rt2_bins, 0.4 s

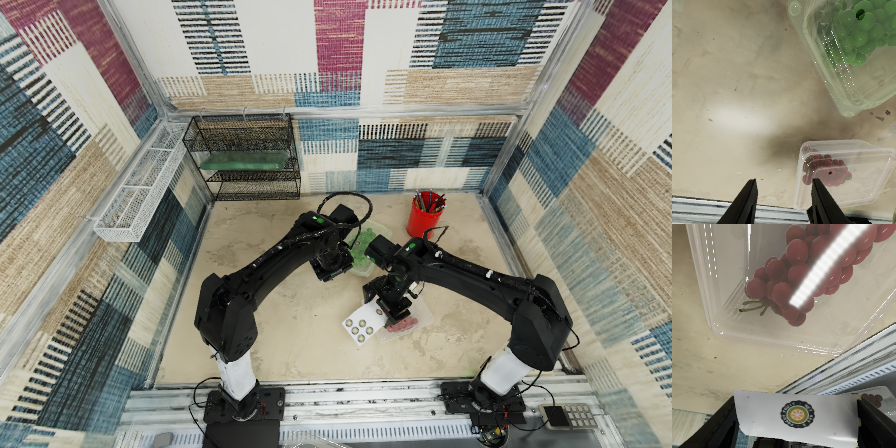R 187 -48 127, -18 29 -94, -82 -57 -1, 75. L 288 59 166, 10 -16 -98, 42 -89 19, 37. Camera -111 61 879, 63 0 -78, -3 -100 -2

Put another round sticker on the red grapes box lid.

0 128 128 128 128 128 128 71 82 126 133 123 136 143 153
